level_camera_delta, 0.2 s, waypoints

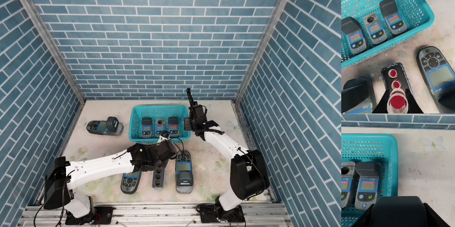R 129 730 555, -6 71 70, 100 1 8, 64. L -34 721 364, 17 77 62, 92 9 -37, 24. Camera 890, 1 76 64, 100 -1 0

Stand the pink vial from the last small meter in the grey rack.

R500500500500500500489 L489526478500495506490
